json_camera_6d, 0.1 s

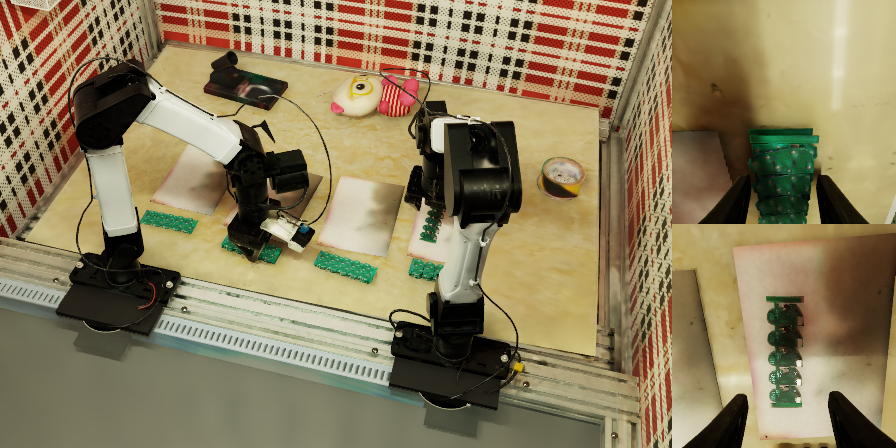R 193 -31 1402, 8 50 86, 96 21 -21, 57. L -151 43 1387, -1 68 74, -37 68 -63, 46. Camera 1068, 0 -68 -73
{"right": {"position": [0.193, -0.031, 1.402], "rotation": [0.284, -0.843, 0.457, 0.955, 0.209, -0.209], "gripper": 0.057}, "left": {"position": [-0.151, 0.043, 1.387], "rotation": [0.928, 0.278, -0.250, -0.374, 0.681, -0.630], "gripper": 0.046}}

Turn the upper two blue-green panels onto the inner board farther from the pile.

{"right": {"position": [0.196, -0.027, 1.419], "rotation": [0.300, -0.834, 0.464, 0.951, 0.223, -0.215], "gripper": 0.058}, "left": {"position": [-0.151, 0.043, 1.387], "rotation": [0.928, 0.278, -0.249, -0.374, 0.681, -0.630], "gripper": 0.045}}
